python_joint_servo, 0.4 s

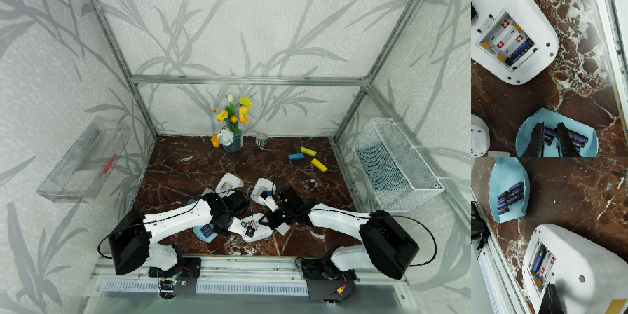R joints 38 80 32 -10 -35 16, 170 -46 63, -1 71 -70, 54 -58 -61, 0. L joints -55 78 52 -54 1 56, 136 89 90, 6 -16 -99, -92 38 -12, 14. Camera -131 60 892, 62 1 -78, 1 -100 0
right.servo_j([0.665, 1.396, 0.564, -0.178, -0.608, 0.276])
right.gripper.move(0.000)
left.servo_j([-0.965, 1.369, 0.916, -0.939, 0.020, 0.977])
left.gripper.move(0.014)

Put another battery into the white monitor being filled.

right.servo_j([0.666, 1.406, 0.555, -0.214, -0.567, 0.283])
left.servo_j([-0.855, 1.271, 0.828, -1.077, -0.006, 0.254])
